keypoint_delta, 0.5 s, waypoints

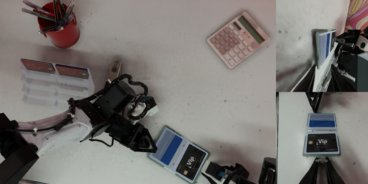R 181 799 -31, -62 69 37, 52 1 85, 21. L 19 784 37, 71 56 -43, 49 -83 -27, 34. Camera 817, -1 97 24, 100 1 0

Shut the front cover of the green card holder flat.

R500500500511500518489500482 L518498491503497500499505503
